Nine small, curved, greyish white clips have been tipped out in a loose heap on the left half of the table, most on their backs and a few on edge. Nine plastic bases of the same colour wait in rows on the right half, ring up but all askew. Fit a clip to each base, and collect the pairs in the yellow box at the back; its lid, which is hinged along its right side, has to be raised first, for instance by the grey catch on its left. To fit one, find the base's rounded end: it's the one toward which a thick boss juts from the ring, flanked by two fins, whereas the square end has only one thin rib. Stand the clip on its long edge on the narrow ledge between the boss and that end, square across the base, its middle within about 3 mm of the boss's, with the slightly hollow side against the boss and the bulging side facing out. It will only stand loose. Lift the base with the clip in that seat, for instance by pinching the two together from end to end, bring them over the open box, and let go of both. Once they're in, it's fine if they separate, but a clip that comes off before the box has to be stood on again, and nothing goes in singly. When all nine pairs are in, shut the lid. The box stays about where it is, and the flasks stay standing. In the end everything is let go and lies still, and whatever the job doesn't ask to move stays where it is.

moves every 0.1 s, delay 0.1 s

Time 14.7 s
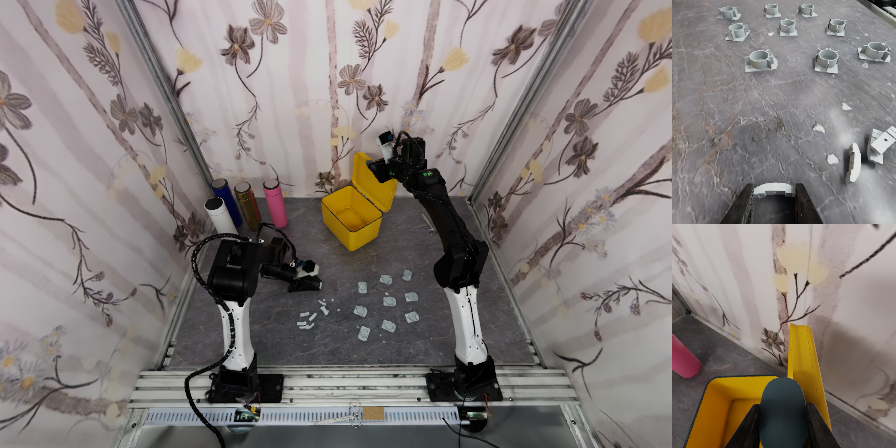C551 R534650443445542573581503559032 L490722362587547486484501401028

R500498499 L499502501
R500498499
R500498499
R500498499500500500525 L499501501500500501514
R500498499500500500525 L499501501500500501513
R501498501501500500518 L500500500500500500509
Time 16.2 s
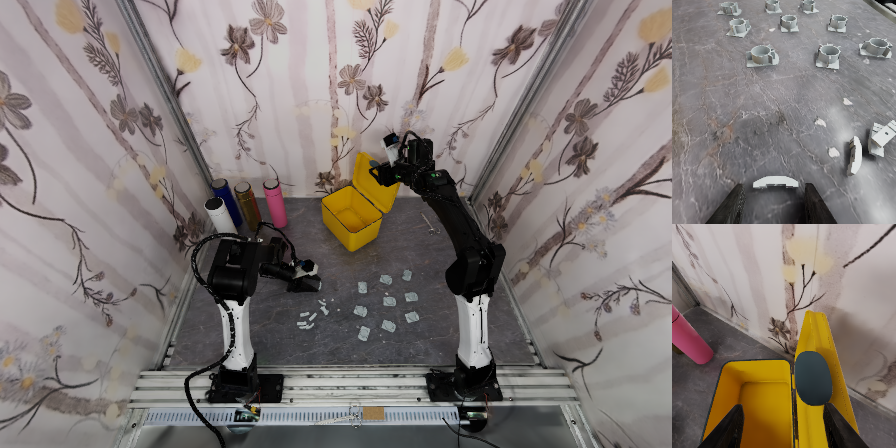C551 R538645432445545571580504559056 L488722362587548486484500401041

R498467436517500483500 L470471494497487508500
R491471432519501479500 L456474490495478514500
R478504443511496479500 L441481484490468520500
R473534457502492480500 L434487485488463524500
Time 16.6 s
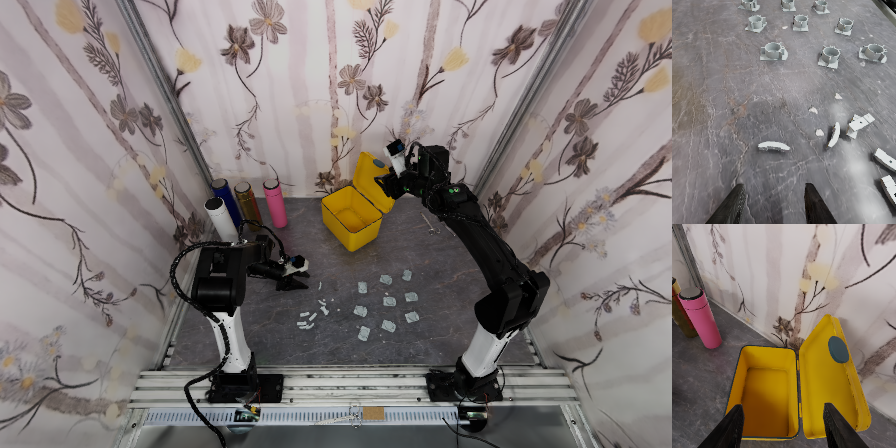C551 R537633407448542575577485562056 L477714361583555498499497400041

R468565472493489481500 L431491487487460527500
R464587477486487481500 L429494486486459528500
R461591474483486482500 L428495484485458528500
R459590471482485482500 L426496480484457527500
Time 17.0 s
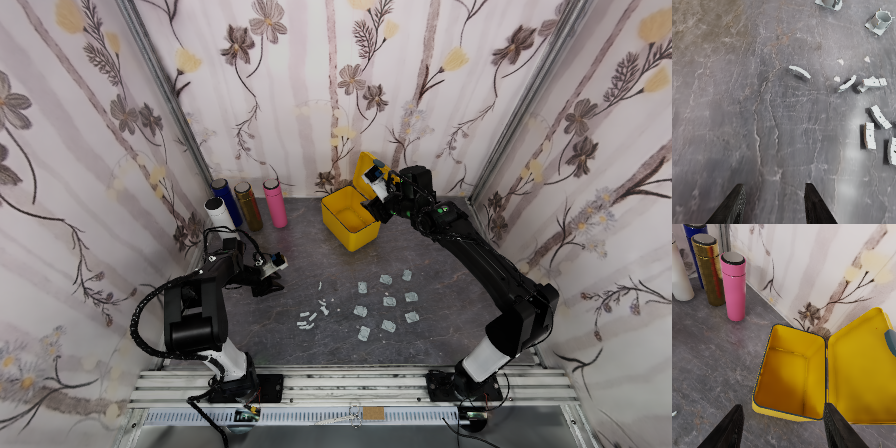C551 R525645393445552566564476573056 L455710358562575522540493409041

R459593470481484482500 L432498479484460525500
R460596468481484481500 L438499479485463522500
R461597466480484482500 L454500482488472517500
R461596464480483482500 L465499486491478514500
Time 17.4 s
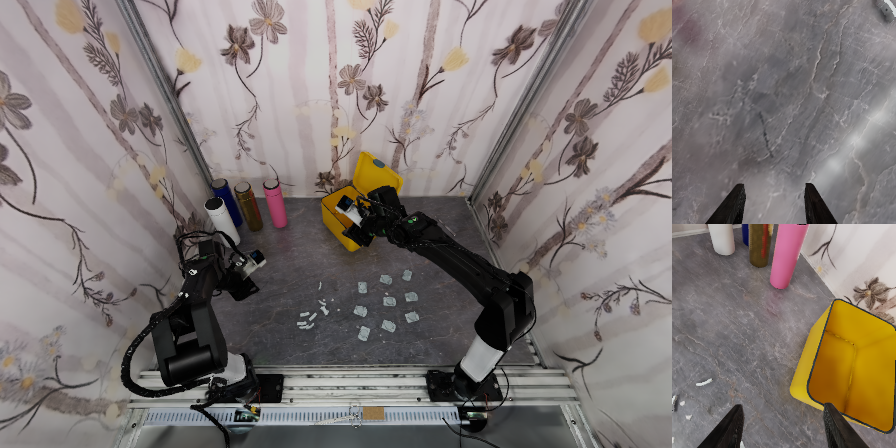C551 R511666382444568547547479586056 L435708354532590529573496432041

R461594462480483482500 L480496492495487509500
R462592461480483482500 L489494497499492506500
R467580465482484485500 L494493500501496504500
R471568470485486487500 L496492502503497503500
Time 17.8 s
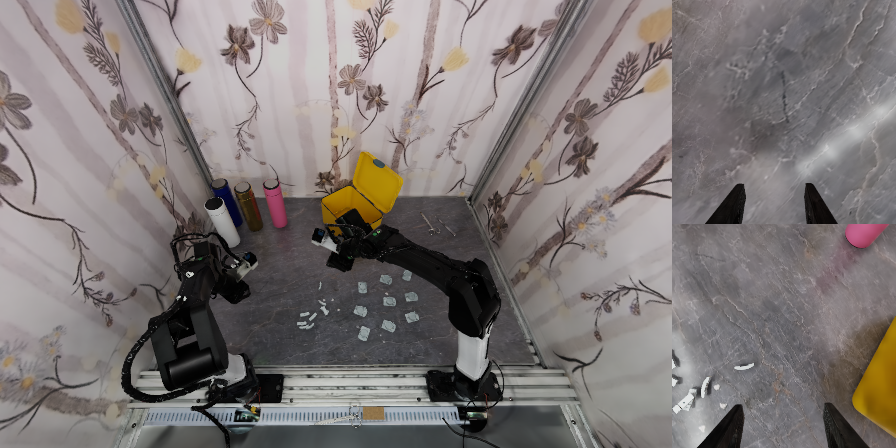C551 R497692370450584524528490595056 L429710350521594525581497442041

R481555479489490491500 L497492503503498502500
R488548486492493493500 L498492503503498502500
R496542491494496494500 L498493503503498501500
R499539496495497496500 L499496502
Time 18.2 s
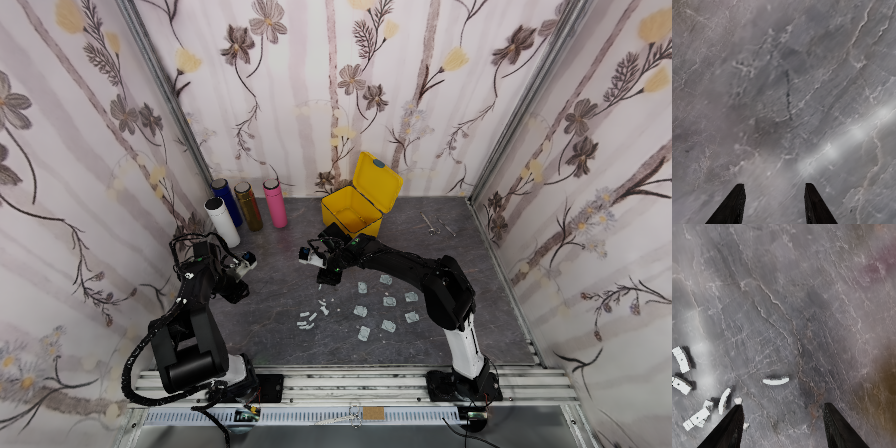C551 R491704364455588512518496598056 L428709350520594526582499443041

R500533498496498497500 L499498502
R501529497496498497500
R503528497496499496500
R503527496496499496500
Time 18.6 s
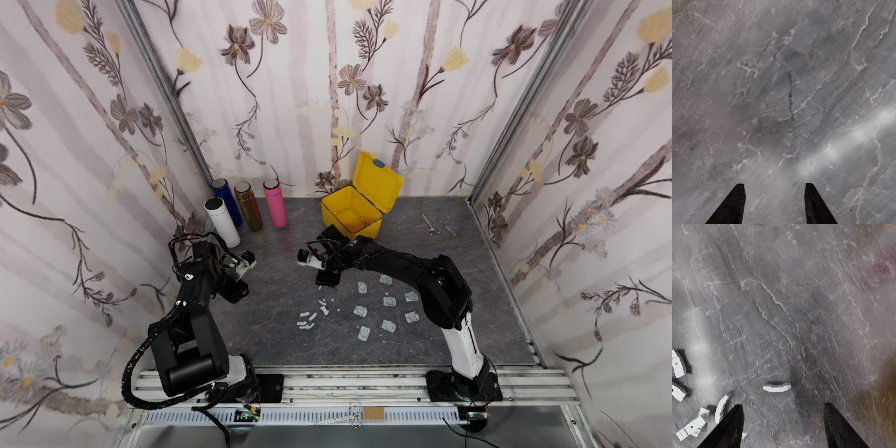C551 R489707364454588511517497599056 L428708350519594528583500444041

R504528496496499495500
R504528496496499495500
R505525495496499495500
R504516496497499497500
